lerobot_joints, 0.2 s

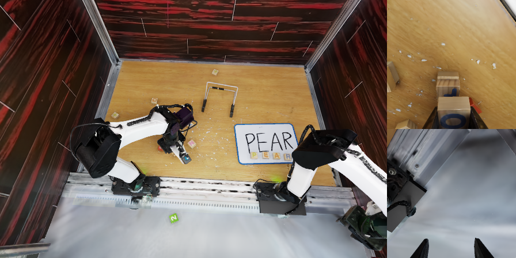R joints -135 72 65 -82 0 -86, -130 -440 174, 0 0 -100, -75 -67 0, 50. L joints -44 82 47 -57 0 96, 157 161 66, -1 3 -100, -66 75 3, 28. Camera -173 49 889, 46 3 -89, 5 -100 0
{"right_j1.pos": -135.0, "right_j2.pos": 72.2, "right_j3.pos": 65.0, "right_j4.pos": -82.4, "right_j5.pos": 0.1, "right_j6.pos": -85.8, "right_grip.pos": 53, "left_j1.pos": -43.6, "left_j2.pos": 81.5, "left_j3.pos": 47.5, "left_j4.pos": -56.6, "left_j5.pos": -0.4, "left_j6.pos": 95.7, "left_grip.pos": 29}

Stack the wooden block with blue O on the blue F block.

{"right_j1.pos": -135.0, "right_j2.pos": 72.2, "right_j3.pos": 65.0, "right_j4.pos": -82.4, "right_j5.pos": 0.1, "right_j6.pos": -85.8, "right_grip.pos": 53, "left_j1.pos": -43.2, "left_j2.pos": 81.7, "left_j3.pos": 45.7, "left_j4.pos": -52.6, "left_j5.pos": -0.4, "left_j6.pos": 98.1, "left_grip.pos": 0}
